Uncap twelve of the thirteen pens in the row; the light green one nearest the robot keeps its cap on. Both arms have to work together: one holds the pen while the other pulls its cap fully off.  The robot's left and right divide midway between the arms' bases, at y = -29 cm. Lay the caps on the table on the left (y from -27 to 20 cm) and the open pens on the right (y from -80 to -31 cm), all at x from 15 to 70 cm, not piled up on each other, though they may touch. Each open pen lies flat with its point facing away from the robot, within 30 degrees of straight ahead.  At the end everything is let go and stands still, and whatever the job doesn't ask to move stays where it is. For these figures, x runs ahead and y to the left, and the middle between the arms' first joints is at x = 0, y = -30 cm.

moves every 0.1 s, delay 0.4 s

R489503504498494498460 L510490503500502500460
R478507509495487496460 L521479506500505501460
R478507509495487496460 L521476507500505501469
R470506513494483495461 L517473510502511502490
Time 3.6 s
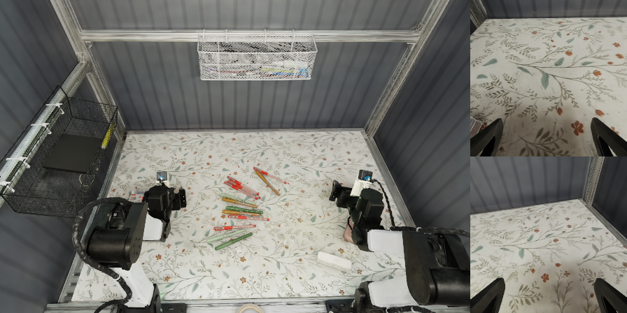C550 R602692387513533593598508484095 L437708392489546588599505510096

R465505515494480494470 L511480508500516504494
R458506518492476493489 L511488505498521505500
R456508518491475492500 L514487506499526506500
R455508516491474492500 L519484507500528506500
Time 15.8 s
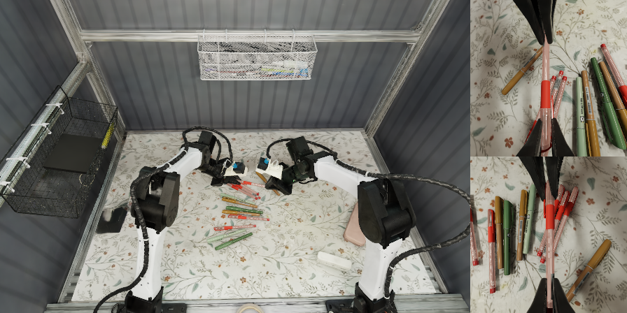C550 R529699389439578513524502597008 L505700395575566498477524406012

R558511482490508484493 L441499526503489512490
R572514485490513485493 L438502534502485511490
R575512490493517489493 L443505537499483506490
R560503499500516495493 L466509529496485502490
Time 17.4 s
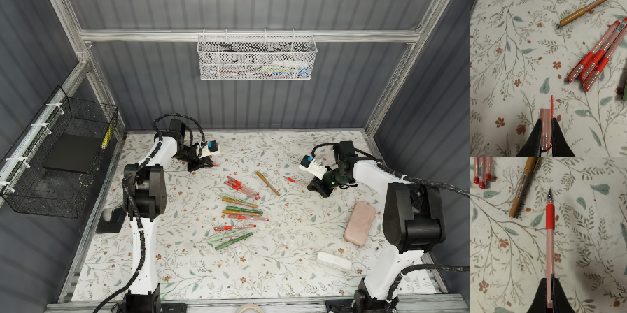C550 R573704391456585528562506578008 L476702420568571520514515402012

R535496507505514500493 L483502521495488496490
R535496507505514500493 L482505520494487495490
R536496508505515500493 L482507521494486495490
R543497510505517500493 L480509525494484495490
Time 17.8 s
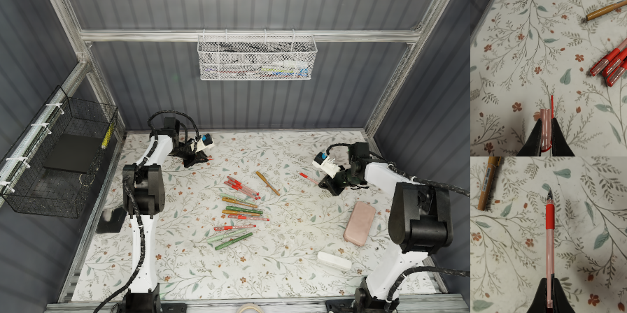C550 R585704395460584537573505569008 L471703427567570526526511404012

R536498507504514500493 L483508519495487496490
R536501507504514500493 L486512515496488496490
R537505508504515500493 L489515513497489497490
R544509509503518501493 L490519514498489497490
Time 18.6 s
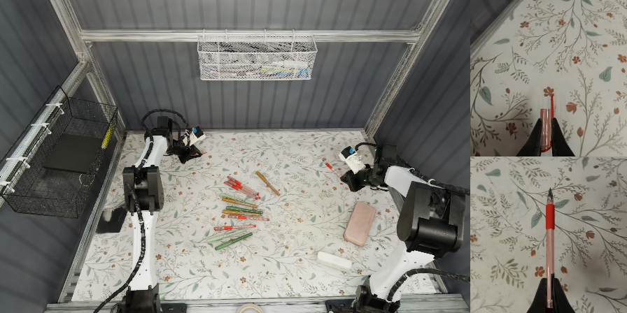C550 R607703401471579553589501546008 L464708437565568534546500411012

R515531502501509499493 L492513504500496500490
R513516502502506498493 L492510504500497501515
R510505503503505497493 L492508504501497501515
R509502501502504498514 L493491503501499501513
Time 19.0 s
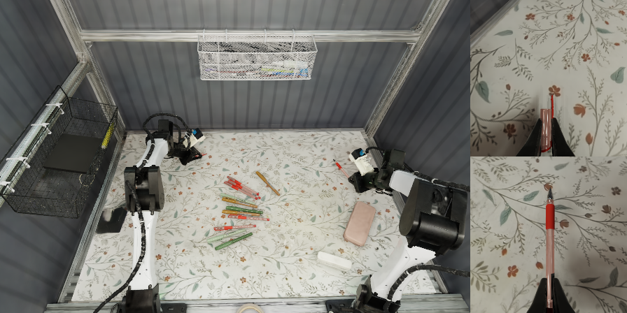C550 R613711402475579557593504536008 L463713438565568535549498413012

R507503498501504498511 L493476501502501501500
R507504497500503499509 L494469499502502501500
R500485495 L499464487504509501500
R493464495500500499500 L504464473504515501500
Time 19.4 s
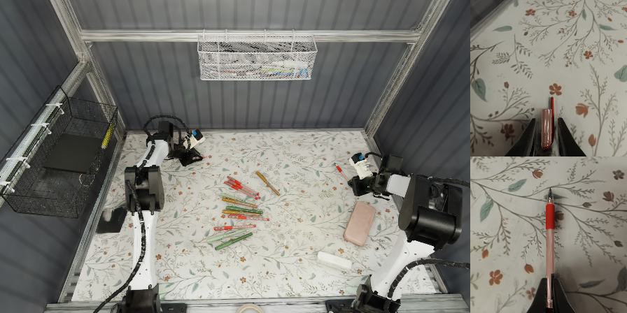C550 R615714403477578559594502533009 L463714438565568535549497413025

R477461495501498499500 L507467463505518501521
R465463497502496499500 L509464460508519501521
R456473498502495499500 L509462461510518500511
R452488494500495500500 L510464464511517500500
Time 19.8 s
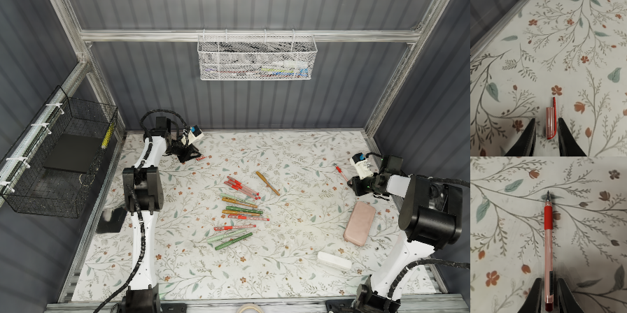C550 R615713402478579558595503532019 L462709436566568532545498411026

R455496490499496500500 L510470464511517500500
R457496491500497500500 L511475463510517500500
R457492495502497499500 L512476463510518499500
R457488498504497499500 L513475463510518499500
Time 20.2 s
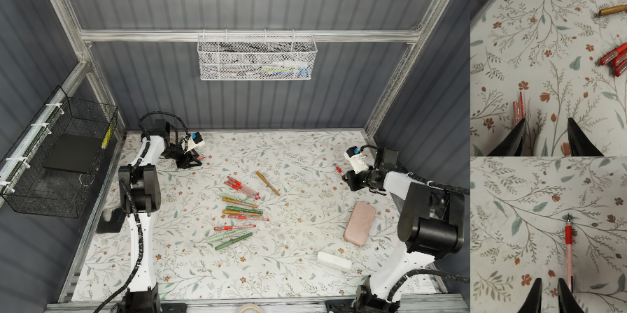C550 R603704402475577559593501537019 L464704425570568523529502404046

R458488499505497499500 L513475462509517499500
R459489499504498500500 L513475462509517499500
R459490499504498500500 L514475463508516499500
R459489499504498500500 L513476465508516499500
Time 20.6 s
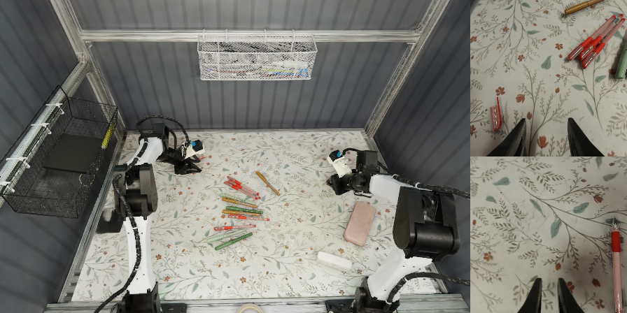C550 R588706399471579555590503543019 L466703414572567516514508401046

R458489499505497500500 L510479474506511499500
R458489499505497500500 L508481483504507498500
R458489499505498500500 L506483489503504498500
R458490499504498500500 L505484491502503498500
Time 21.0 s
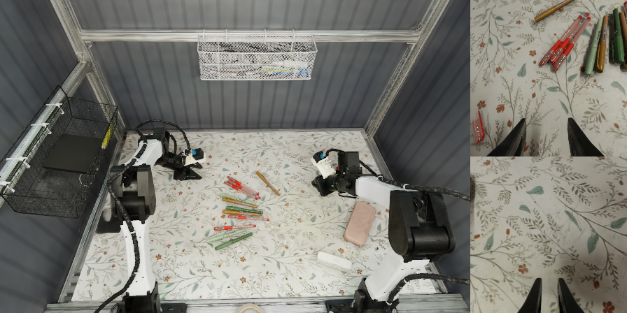C550 R574706398468579553588503548019 L468700405573567509500514401046

R458492499504498500500 L505484491501502498500
R459493501504498500500 L505484492
R472493505504499500500 L504485493
R476496507504500500500 L503489495
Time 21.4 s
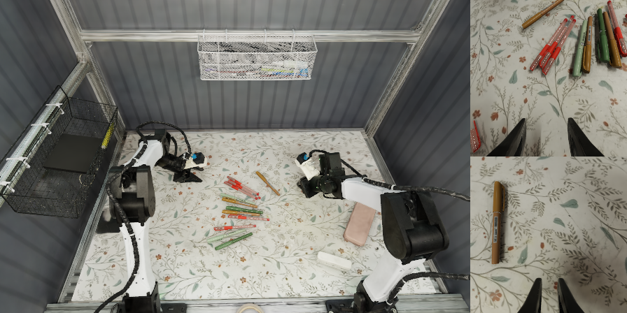C550 R559706396465578552585502553019 L469700402574567507495517402046

R480498507504500500500 L502496497
R478499507504500501500 L500502499
R477499506504499501500 L500504500
R480496507504499501500 L500503500
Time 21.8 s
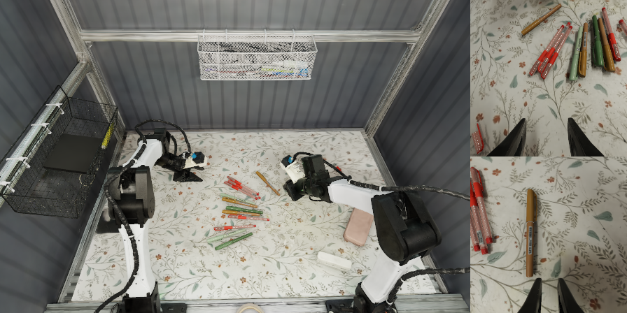C550 R548706394463578551582502557019 L470695401575566507493518402046

R486493508505500501500 L500503501
R490494508505500501500 L500503501
R492497508504500501500 L500503501
R493501507503500501500 L500503501
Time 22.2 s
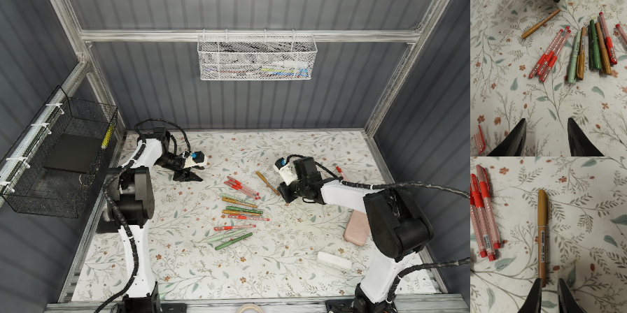C550 R543709394462578550581502558019 L470695400575566507493518402046

R493504505 L500502501
R492503505503500500500 L499502501
R493501504504500500500 L499502501
R494499503503500500500 L499502501
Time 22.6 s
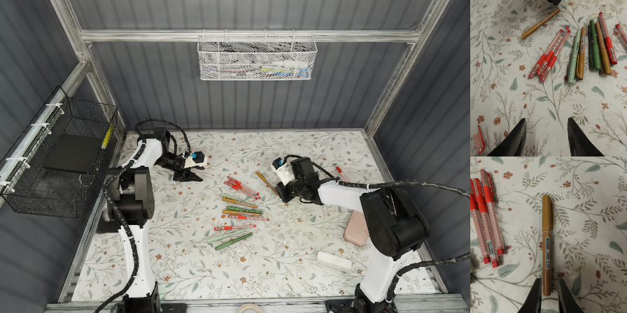C550 R541710394462577551581502558019 L470695400575566507493518402046

R496498503 L499502501
R497499502 L499502501
R497499501 L499502501
R497499501 L500502501
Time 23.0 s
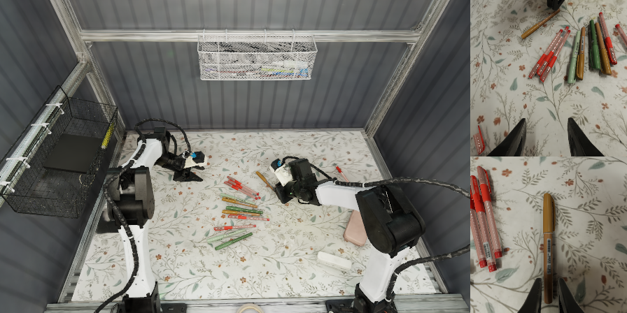C550 R540711395462576552581501558019 L470695400575566507493518402046

R497500501 L500502501
L500502501
L500502501
hold
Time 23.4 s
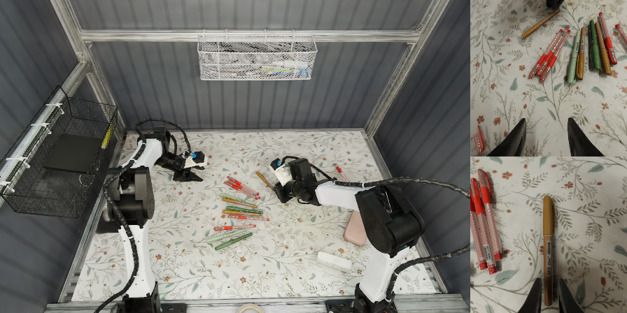C550 R540711396462576553581501558019 L470695400575566507493518402046

hold
hold
hold
hold
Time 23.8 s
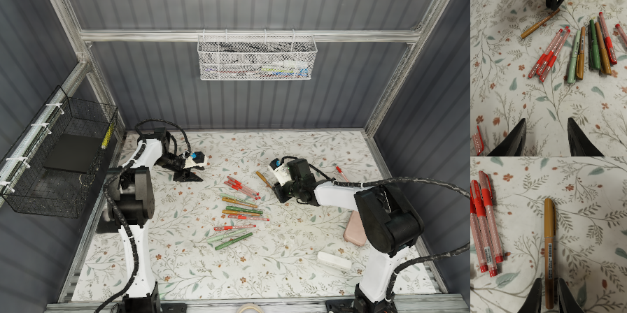C550 R539711396462575553581500558019 L470695400575566506493517402046

R500504499499500500509
R500508499498500499509
R501512499497500499505
R501513499497500499500
R500511500498500499495
R500509501498500499495
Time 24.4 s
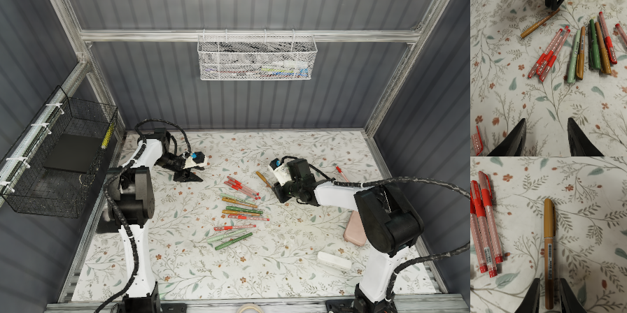C550 R539711396462576553581500558027 L470695400575566506493517402046

R500505502499500500494
R500503501499500500494
R500503501499500499494
R501503500499500499494
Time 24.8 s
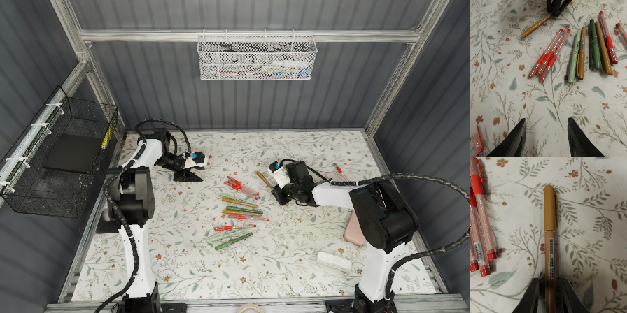C550 R540716395463578551581501558023 L470695400575566507493517402046

R501503500499500499494
R502503500499500499495
R502503500499500499495
R502503500499500499495
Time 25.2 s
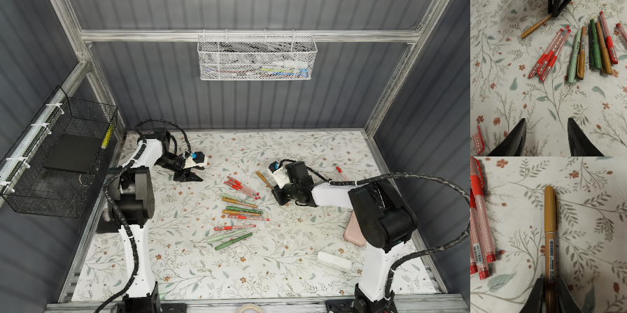C550 R539716395462577551581501558014 L470695400575566507493518402046

R502503500499500499495
R502503499498500499495
R502502499498500499507
R502487498501500500500 L507501499501501500500
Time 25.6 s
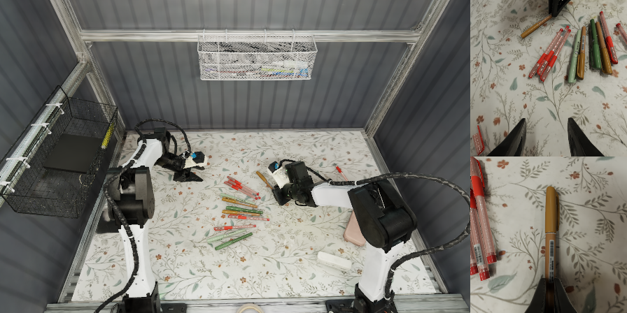C550 R539716396462577551581501558010 L470695400575566507493518402046

R501472497504500502500 L514502498501503500500
R501469497505500502500 L514502498
R499463498505492502500 L519503496501503500500
R496461500505484502500 L521504496501503500500
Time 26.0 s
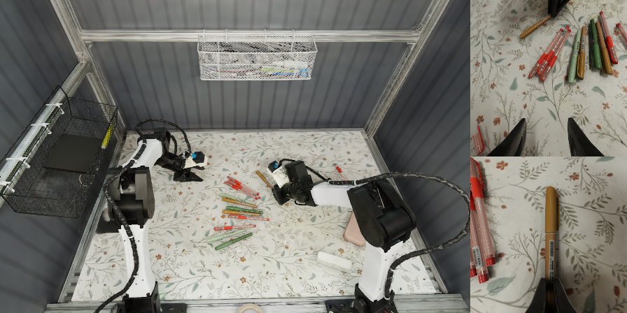C550 R539716396462577551581501558010 L470695400575566507493518402046

R490461499504476502500 L525506495501504500500
R485458499504472503500 L527506494501505500500
R478461495504469503500 L526506494501504500500
R475467489503468503500 L523507495501504500500
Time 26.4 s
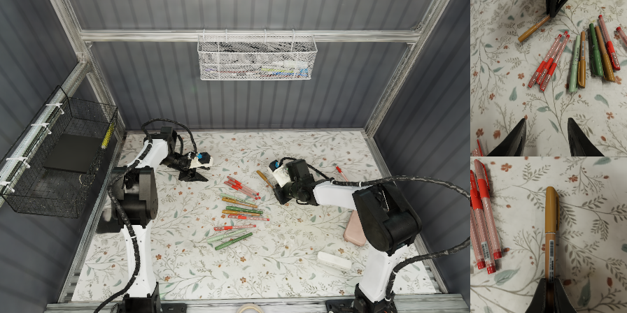C550 R539712394462579548579500562010 L477695400575565505489520403046

R474476486501467503500 L523508495501503500500
R474484484500467502500 L524508495501504500500
R473490482499468502500 L523509495501504500500
R473491480498468502500 L521510496500503500500
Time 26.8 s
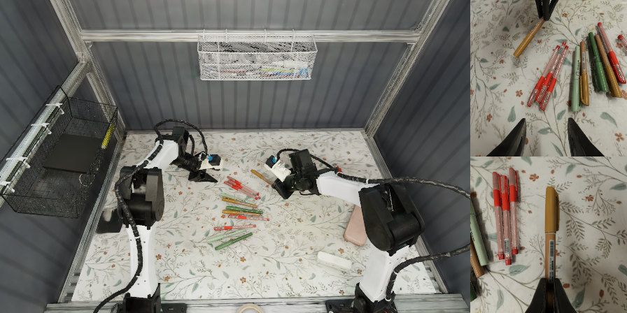C550 R536704395451579538561500579010 L486696399576565502483523404046

R480489484499476503500 L519510496
R485488487500483504500 L517509496
R490489488501490504500 L512508496
R491488493501493504500 L510508495
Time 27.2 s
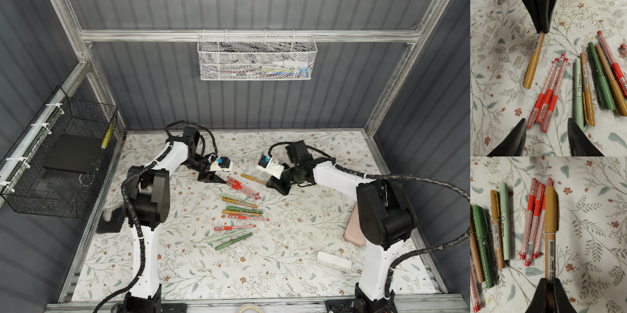C550 R530703393444580522538501593010 L495696398576564500478525406046

R491487496502495504500 L508507496
R491487497502495505500 L507506496
R492488498502496504500 L507504497
R494489499502498503500 L507503496
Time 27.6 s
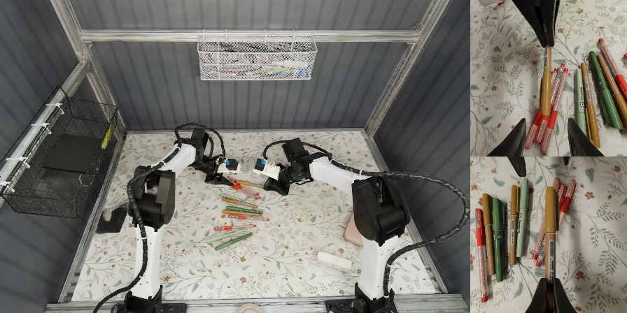C550 R528703390443581514528503596010 L501698397577564498477525406046

R496491501502499502500 L507503496
R498493501 L506503496
R500494502 L503501497
R500494502
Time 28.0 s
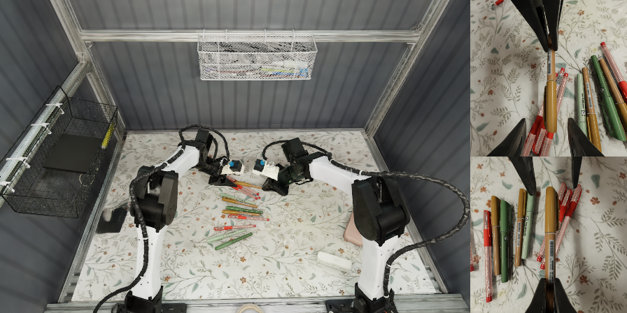C550 R527702389440579512524503597010 L503699396577564498478524406046

R500495502 L498500499
R501495502 L498500498
R501496502 L498499498
R500498502 L499496500
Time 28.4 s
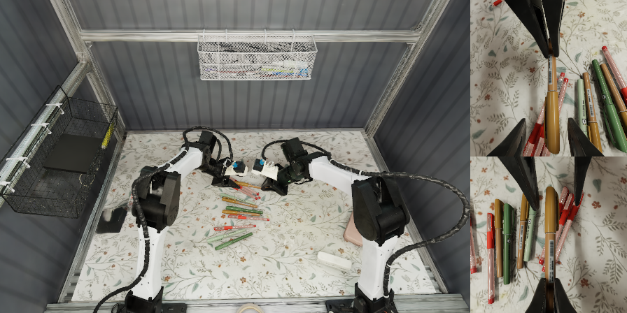C550 R526701389439579512523503597010 L506700396576564498478523405046

R501500501 L500493501
L500492501
L500493501
L500495501
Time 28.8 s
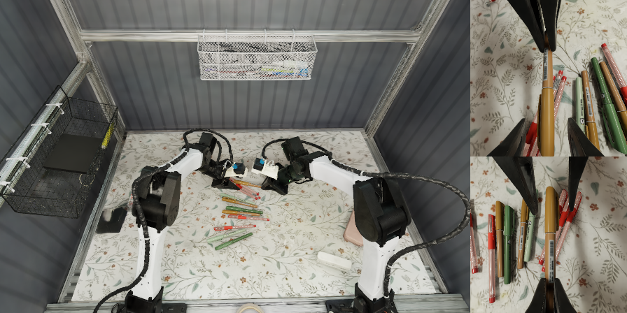C550 R526700389439578513523502597010 L505702395576565497478522405046

hold
hold
hold
R501501500500501500490 L500501500500500500460
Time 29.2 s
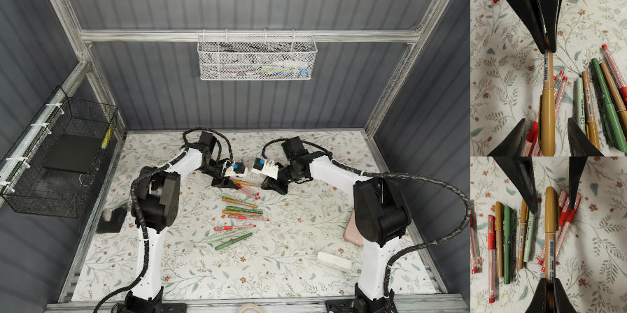C550 R526700389439578513523502597010 L505700395576565499478524405046

L500501500500500500460
L500501500500500500475
R501502499 L500501499500500500487
L500501499500500500487
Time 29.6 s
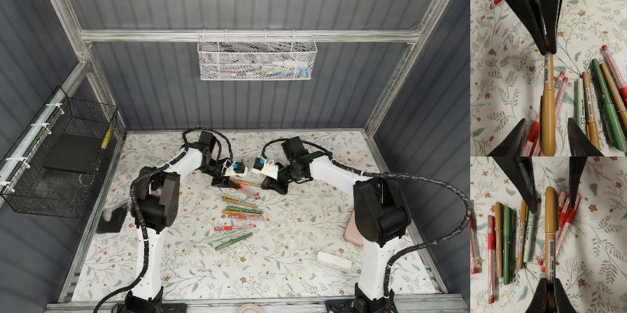C550 R526700389439578513523502597009 L505700395576565499478524405026

L500501500500500500487
R509505498497502497491 L492501504501498503490
R517508496495504493491 L484502508501496505490
R524511493492505490491 L478503511501494508490
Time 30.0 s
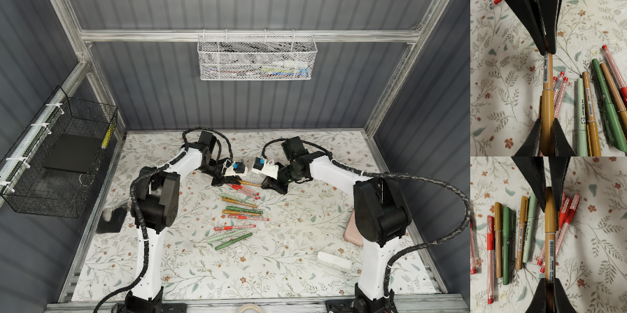C550 R526700390439578514523501597009 L505700395576565499478524405014

R530514490490506487491 L471504515502492510490
R537516488488508485491 L463504519502490512490
R544518487487509482491 L456505523503488514490
R552514485487509483491 L448501525503489514490
R560512484488509483491 L440498527503489514490
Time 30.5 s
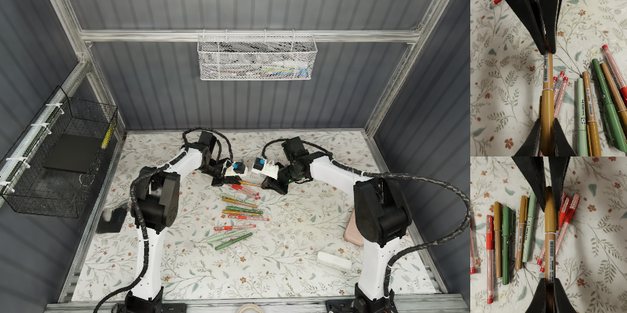C550 R526700389439578514523501597009 L505700395576565499478524405014

R571514489489514484491 L435501534501484512490
R564514495493515490491 L449502529498484505490
R549512498497514495491 L472505519495488501490
R545510503499515498491 L482507518494488498490
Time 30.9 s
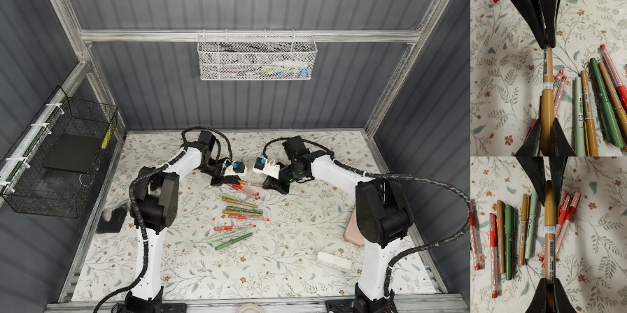C550 R533699388445582513529504596009 L498699398571570503482523404014

R544507509501517500491 L480508522493486496490
R543505513502517500491 L477514522492485496490
R543504514503518501491 L474516525491484495490
R543505514503518501491 L476515526492484494490
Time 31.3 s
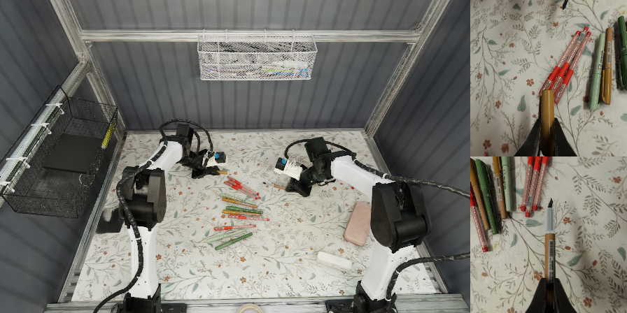C550 R552702387453587517544506590009 L484698406568572514496523403014

R541505513502517501491 L480513526493485494490
R542504514502518501491 L480513525493485493490
R543504514503518501491 L479513526493484493490
R542505512503518501491 L479513525493485493490
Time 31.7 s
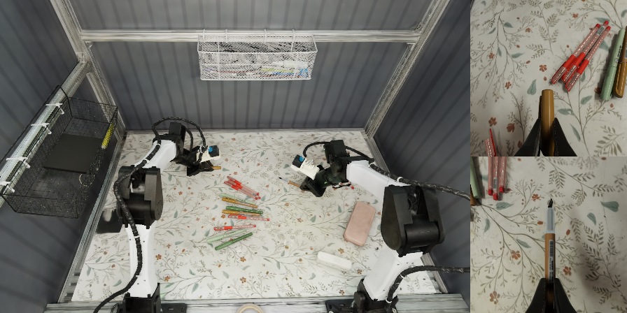C550 R566702391456585529560504580009 L476699412566572521512517402014

R544505513503518501491 L479516525493485493490
R544505514503518501491 L480518525493484493490
R543504514503518501491 L481520524493485493490
R543507513503518502491 L485525520494486493490
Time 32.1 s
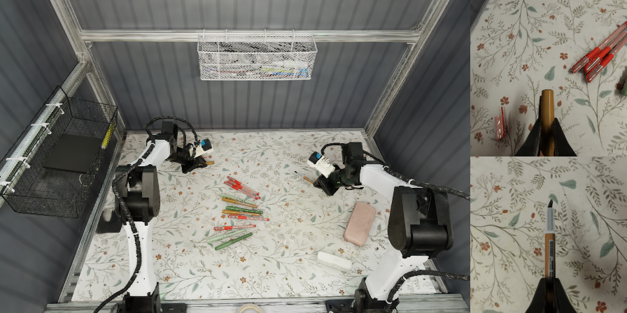C550 R579703395461583539574502568009 L470701419565571527528511405014

R543510513502518502491 L488529518495487494490
R542513513502518502491 L491531514496489494490
R537525512501518502491 L494534509496492496490
R531540509500518502491 L495536506496495497490
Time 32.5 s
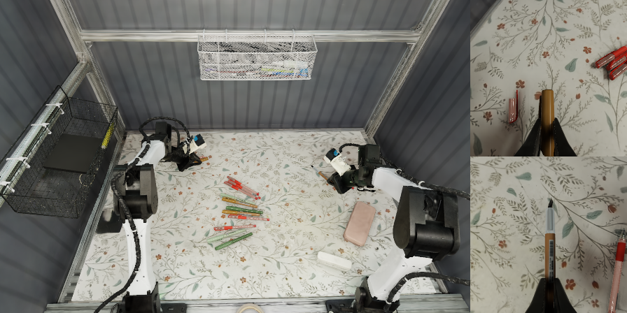C550 R593703398468581550585501553009 L464705424564570533542504410014

R520546505498513502491 L496530504497497498490
R513541504498509501491 L496524503498498499490
R509525506500505500491 L496520502498499499514
R507515506501503499491 L496518501498499499513
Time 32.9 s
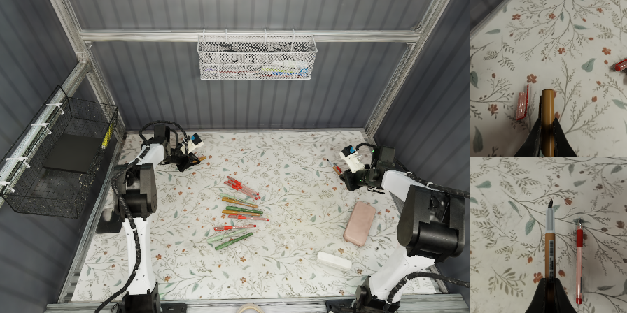C550 R605705402476577559593500537009 L463709427563568537550501413014

R506512503500503500514 L497503499498502499511
R505514500498502500510 L497489497499505500500
R504516498497502500507 L498479496499507500500
R499502497496500500500 L502474490502511500500
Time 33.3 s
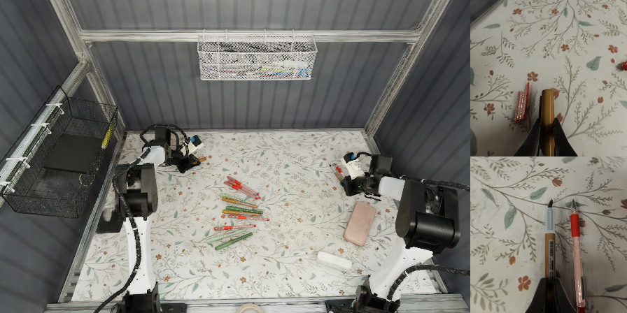C550 R607712403479577560595501532009 L462710428563568538551501414026

R493487496496498500500 L506477481503515500500
R488471495497497500500 L508480474503518500500
R476467497500494500500 L510477471505519500520
R463469497502491499500 L511473470507520499520
